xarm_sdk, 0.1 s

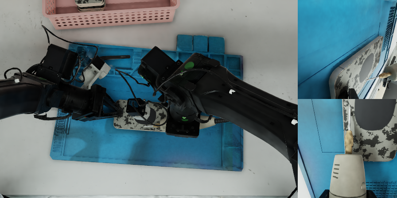R 207 -80 70, -3 -2 -100, 99 -12 -3, 35. L 249 66 21, -8 -80 -60, -6 -60 80, 0. Camera -5 -6 859, 32 0 -95, 0 -100 0
right.set_servo_cartesian([206.8, -80.4, 69.6, -178.1, 1.2, 83.1])
right.set_gripper_position(346)
left.set_servo_cartesian([249.0, 66.1, 21.3, 126.8, 0.1, -5.5])
left.set_gripper_position(0)

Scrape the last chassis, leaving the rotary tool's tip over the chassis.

right.set_servo_cartesian([197.3, -107.9, 66.6, -177.0, 3.7, 81.2])
right.set_gripper_position(0)
left.set_servo_cartesian([248.2, 68.9, 16.5, 128.1, 0.4, -4.7])
